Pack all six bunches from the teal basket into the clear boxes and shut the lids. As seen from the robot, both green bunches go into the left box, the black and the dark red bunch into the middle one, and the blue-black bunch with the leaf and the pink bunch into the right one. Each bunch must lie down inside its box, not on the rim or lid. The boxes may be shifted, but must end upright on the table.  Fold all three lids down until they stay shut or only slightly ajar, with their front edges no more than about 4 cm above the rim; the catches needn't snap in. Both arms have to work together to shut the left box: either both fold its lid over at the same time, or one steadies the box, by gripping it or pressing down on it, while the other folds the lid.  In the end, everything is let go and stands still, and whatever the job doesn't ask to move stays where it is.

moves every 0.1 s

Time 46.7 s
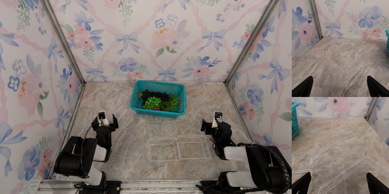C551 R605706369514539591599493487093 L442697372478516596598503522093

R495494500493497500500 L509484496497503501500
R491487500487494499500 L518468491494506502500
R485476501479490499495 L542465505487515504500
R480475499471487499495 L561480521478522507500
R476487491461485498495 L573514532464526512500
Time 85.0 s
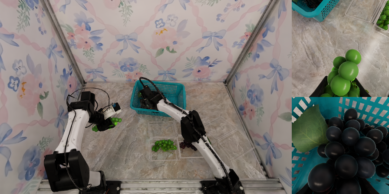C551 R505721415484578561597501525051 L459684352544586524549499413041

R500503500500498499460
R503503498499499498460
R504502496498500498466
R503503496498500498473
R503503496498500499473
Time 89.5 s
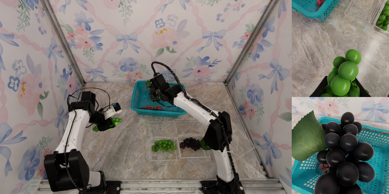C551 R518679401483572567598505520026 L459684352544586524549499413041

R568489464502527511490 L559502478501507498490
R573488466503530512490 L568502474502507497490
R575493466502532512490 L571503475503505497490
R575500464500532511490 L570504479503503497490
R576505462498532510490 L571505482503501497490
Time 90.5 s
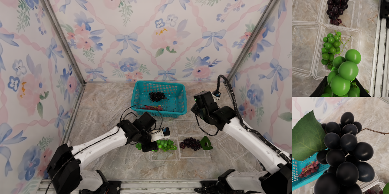C551 R579670366515570570578535448026 L520693324552585504516495401041

R577528449492528505490 L566512499506498493490
R575537448492525505490 L554520505507496492490
R571546448493522505490 L534527511507494493490
R566548451494520505490 L520532512506494494490
R558551457495516506490 L511533511505495495490
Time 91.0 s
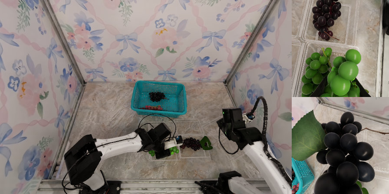C551 R608679348533572561552540424026 L534704321555584506515497401041

R553551463496513506490 L511531511505496495490
R537557475496505504490 L511517510505497495490
R523562485497498503490 L511505510505498495490
R507558498498493502490 L509496510505498495540
R501551505499491501490 L507495509504498496540
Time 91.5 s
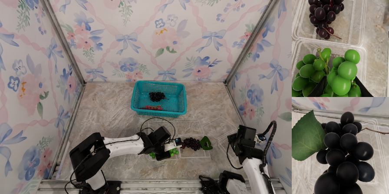C551 R626702334539576552535540415026 L536712322557582508517498401060

R500541510501492500490 L505493509504498497534
R501538511501494500490 L502493507
R501526508501496500490 L500489506
R500514507501496500490 L501485505
R500504504501497499540 L500466505
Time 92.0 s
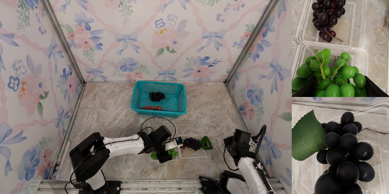C551 R627712336537576554537541417030 L537710323557582508517498401079

R501503500500497500540 L500449506
R501503494498497500540 L484436512502495500500
R500504491496497501517 L465436517501491502500
R497502491495496502511 L438459522497486508500
R495501491493496502500 L422481524495484512500
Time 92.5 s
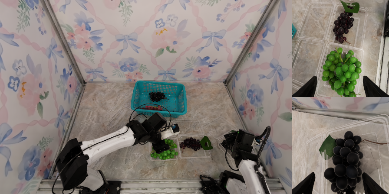C551 R628708336539571558538545419079 L527689330556582515527499404079

R495483493493496503500 L416495522493484514500
R495467494493497502500 L416498520493485514500
R485456500493489501500 L418495519494486512500
R473457502491482499500 L420492519495487511500
R450481511488466496500 L421489520495488511500
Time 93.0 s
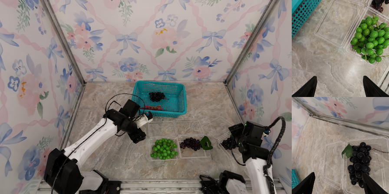C551 R625686340536567565548547425079 L493688342537591519552496415079

R433501519486454492500 L423488519495489511500
R424518525485446488500 L424490518495489511500
R422519530486443486500 L425494518494489511500
R423510535491441485500 L435499514493491511500
R422501541496439485500 L446500511494494510500
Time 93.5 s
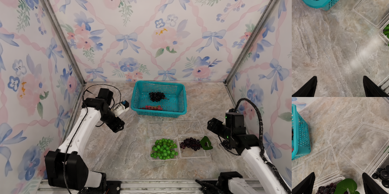C551 R596688352500574567591528469079 L464684352523595520569498428079

R420498543500438486500 L468500504496498508500
R419498542502436487500 L482500500498501505500
R417498540506435489500 L492500498499502504500
R416499538509434491500 L494500499499501503500
R415501536511433493500 L494499500
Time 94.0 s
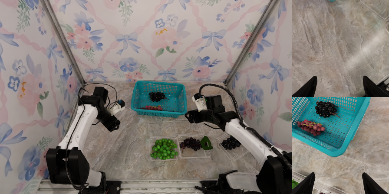C551 R567687370465576555591512541079 L460684352520596517570498428079

R414502534512433495500 L494499501
R414502532513432496500 L495500502
R415503528512432497500 L496501501
R422508520510435497495 L498501500
R429513511506439496495
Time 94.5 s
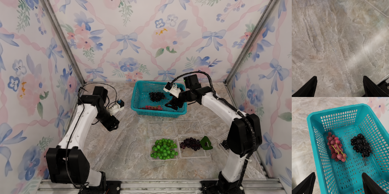C551 R534682392436570532537491593076 L458684352518597517570500428079

R446518499502449496500
R460522490498458496500
R481526478492471496500
R493526475489482497500
R500526474487489498500
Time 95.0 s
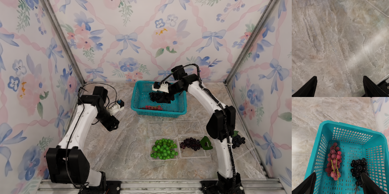C551 R522681396431571514499480598075 L458684352518597517570500428079

R499524479488492499500
R498522483489494500500
R497520485490495501500
R497519488491496501500
R498515491493497500500
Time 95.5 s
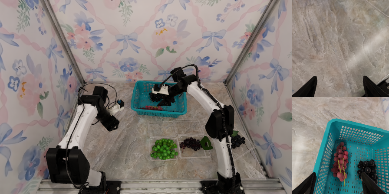C551 R522685392431572506494487599075 L458684352518597517570500428079

R499510493495498500500
R500505496
hold
hold
hold
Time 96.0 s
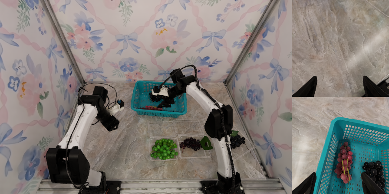C551 R521687391431572502493491599075 L458684352518597517570500428079

hold
R499514506499503497500
R497530511497505494500
R495550519495508490500
R494566526493511487500
R495562526495510488500
R496549524498509490500
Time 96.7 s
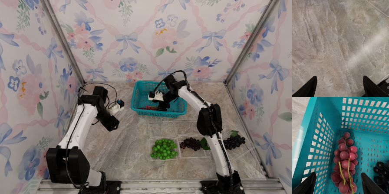C551 R519708395439579497497501600075 L458684352518597517570500428079

R496535519500507493500
R493529517502505495500
R492529515502504496500
R492532514502504497500
R495523513502504497500
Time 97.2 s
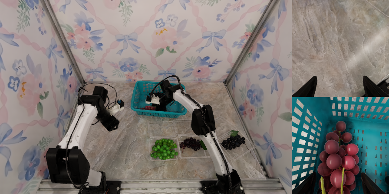C551 R516721398442582497500504600075 L458684352518597517570500428079

R498512511502503498500
R500505509502503498460
R501505507501503498460
R502505506501503498460
R502505505501503498463
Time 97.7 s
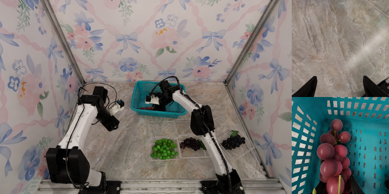C551 R515722399442581498501503600030 L458684352518597517570500428079

R502504505501502498469
R502504505501502498471
R502504504501502498472
R502504502501501498472
R502488502503501500490
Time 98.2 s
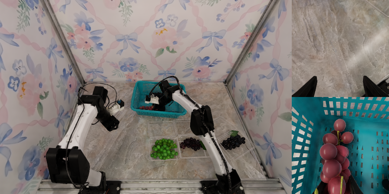C551 R515723400442582500502502600029 L458684352518597517570500428079

R502472501504500501490
R502454500506500503490
R502436500509500505490
R502418499511500508490
R500404499513499510490
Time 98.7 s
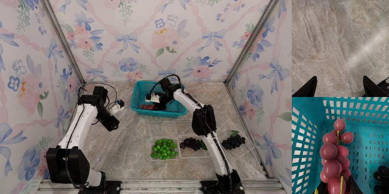C551 R516715400443582504503497600029 L458684352518597517570500428079

R500393496516499513490
R502392491516499514490
R503403488515498514490
R502412491514498514490
R500437494510498512490
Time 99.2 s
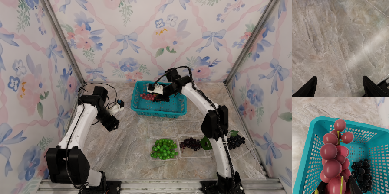C551 R517688399436575517504482598029 L458684352518597517570500428079

R499458495506498509490
R499470495504497507490
R499473494503497507490
R499473494503497507490
R499473495503497507490
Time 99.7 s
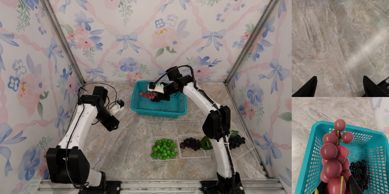C551 R517684399434573518505480598029 L458684352518597517570500428079

R499473496503498506490
R499474497504498505490
R499481498503499503490
R499491499
hold
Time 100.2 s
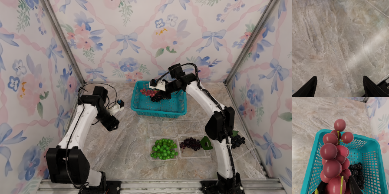C551 R517676397430569519504477597029 L458684352518597517570500428079

R499504502
R500503502
R500503502
R500504502
R500505501
R500506501
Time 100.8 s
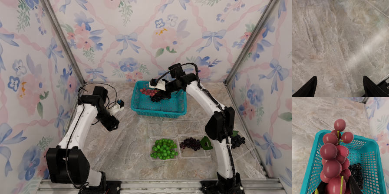C551 R517676398430568520504477597029 L458684352518597517570500428079

R500506501
R500506501
R500507500
R500507500
R500507500
R501507500
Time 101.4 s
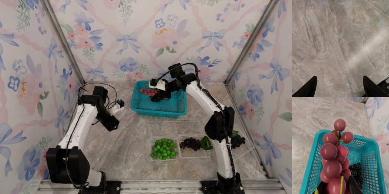C551 R517676398430568520504477597029 L458684352518597517570500428079

R501504500
R500502499
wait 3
R511501494499507501490 L511500512502502498500
R521501488498514501490 L522500523505504496500
R538496478497527502490 L539501540508506492500
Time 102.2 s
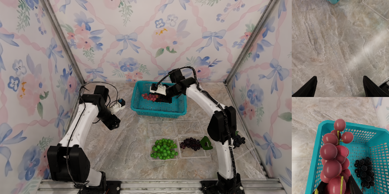C551 R521686393435574517510486598028 L461684355520596518568500427079

R549473479503538504490 L551501552510507489500
R561459479507549506490 L558500560512507487500
R568456481508556506490 L560499563513506486500
R573465481506561506490 L561498564514506485500
R577475480503563506490 L562497564514506485500
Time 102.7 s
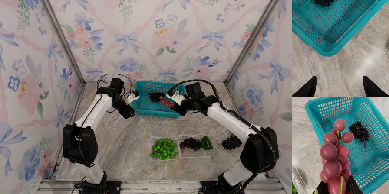C551 R545680376456576548562487577028 L482687377536590527560500420079

R580484476501565505490 L563496565514507485505
R583487471499566504490 L563496564514507485505
R586489466498566504490 L564496563514508485500
R589493461497566503490 L563496562514508484500
R590500456496565503490 L563496561514508484500
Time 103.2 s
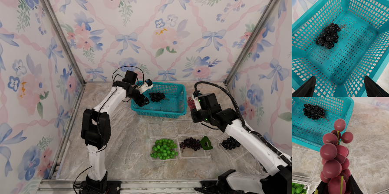C551 R574676363497577563599492514028 L505687401553577535552503415084

R592505452496564502490 L562496559513508485500
R591514449497561502490 L554496549512507487500
R589519447499557503490 L546496539510506489500
R586522447500554503490 L530498521506504492500
R582521448502551503490 L518497511503502495500
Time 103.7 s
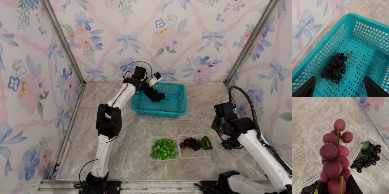C551 R607683345534582545583496444028 L521687417564565540547507412084

R576521451503548502490 L511499504501501497500
R572523452503545502490 L509499503
R557533462502533500490 L508502502
R542542473503521499490 L508505502
R523543489504508498490 L507505502
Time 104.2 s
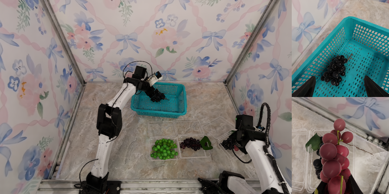C551 R631699326548585520545495411028 L522687418566564540547507412084

R513537502506502498490 L506503501
R508529511508499496490 L503500501
R507527513508498496490 L501497501
R506516511507499496490 L499498501
R505505510506499496490
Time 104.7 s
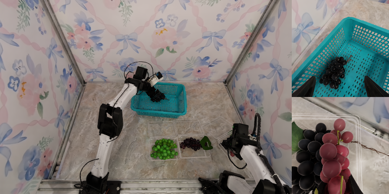C551 R632713326548585521545497411028 L523687418566564540546507412084

R505495509506499496540
R505494506505499497540
R504492502503500497532
R504491499
R504487498
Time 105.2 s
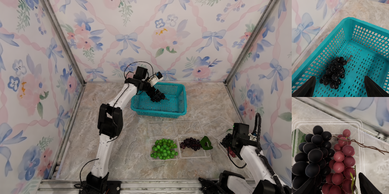C551 R633711328549584525545500411067 L523687418566563540546507412084

R503482498
R500464501499496498500
R497449505498492499500
R484455516491474501492
R469474520482458504492
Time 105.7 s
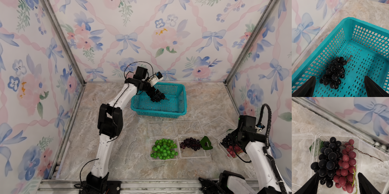C551 R631696333546584530555500417062 L523687418566563540546507412084

R456499522472443506487
R450508524468435508491
R448508527469431508487
R447504529472429509492
R450500527475432509489
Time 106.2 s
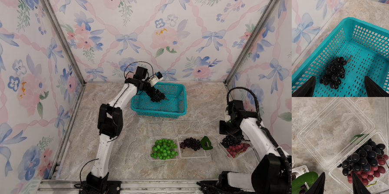C551 R613699347515597518598488484042 L523687418566563540546507412084

R454501523476436509493
R463501512480448508493
R471500505483458507500
R482498495489472504500
R490497491493483503500
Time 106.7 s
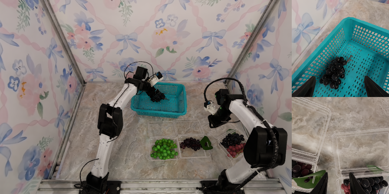C551 R602700356502600503592497539034 L523687418566563540546507412084

R495496489495491502500
R497496491497495501500
R497496493498496501500
R498497494498497501500
R498497495
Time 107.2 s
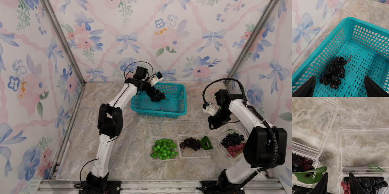C551 R602700354501600500590500543034 L523687418566563540546507412084

R498497497
R499497499
R499497500
R499498501
hold
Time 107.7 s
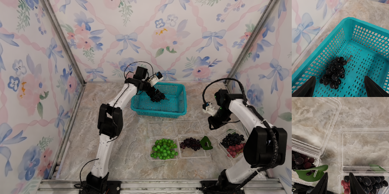C551 R601700353500600498589501545034 L523687418566563540546507412084

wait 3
L500515505499501502500
L499531510498501504500
R499508503497501495500 L500552516497501507500
R498518505493501490500 L500571520496501510500
R498532507488501484500 L500574517495501510500
R500545507483502479500 L500567513496500509500
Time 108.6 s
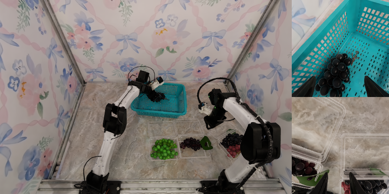C551 R598704356507600493588497547034 L525705423563569535544506410084

R505546503486504481500 L502552509499500506500
R509539501490504484500 L505542510501500504500
R513532498496504489500 L507539511503499502500
R512532497498503492500 L509544510503499502500
R511528495497503495500 L507539507
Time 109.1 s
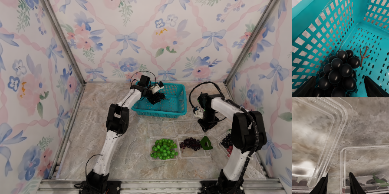C551 R598715357519597485588490547034 L526715426562569537544508410084

R509521495497502496500 L504534503499499503500
R507516495497502497465 L501530500498499503460
R506514493496502497465 L501525499497499503460
R506513492496502497487 L501523499498500503460
R506513492495502497500 L496526499497498505460
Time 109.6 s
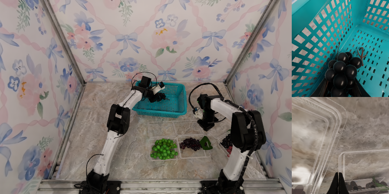C551 R598717358520597486588489547000 L528716426564567537543509410040

R506512492495501497500 L495529498496498505460
R506512492495501497500 L496529497495499504471
R506512492496501497500 L495529497495499504472
R506512492496501497500 L495528497495499504472
R505503494505501502500 L495512496497499503490
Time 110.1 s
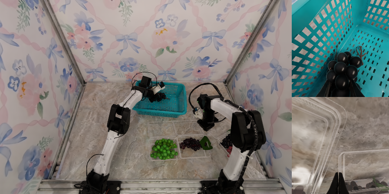C551 R598717358520597486588488546000 L528716427563568538543510410028

R503494496514501507500 L495495496499499502490
R503484497525501513500 L495476496501499501490
R502474501531500517500 L495457497503498500490
R499465508538499520500 L492438492504498500490
R496460514543497522500 L491419488506499498490
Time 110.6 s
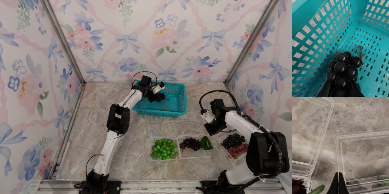C551 R601710352504599516592490538000 L526714425561570537544509411028

R496460514546496522500 L486400479506500497490
R496461511546495522500 L483389471506500497490
R496462509546494521500 L483398468505500498490
R497461509546493520500 L483414469503500498490
R497462507544493518500 L487446479
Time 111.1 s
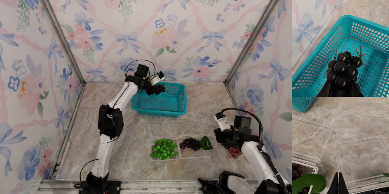C551 R604702348483577562596497529000 L522683415562568540544512411028

R496462506542492516500 L490472487
R495464505538491513500 L493484493
R495466503535491511500 L495483497
R495470504529492508500 L495480499503500498490
R495473504523493505500 L496478500504500498490
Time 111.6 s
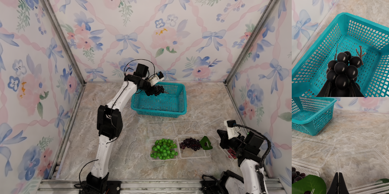C551 R605696347472546584595503530000 L521683413560570537544509411027

R495475505517493502500 L496478500505500497490
R496479505513495500500 L498478500505501497490
R497486504509496499500 L500480500505501498490
R498491503507497499500 L503486501504501498490
R500492498505491494530 L504495501
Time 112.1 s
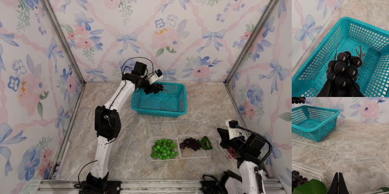C551 R604693347468538587594502534005 L519677413561568540545512411027

R502492493504484489530 L504498501
R505470489495485491520 L503499501
R505446487488488494500 L503500500
R494432497481491492500 L502501500
R483437502474493490500
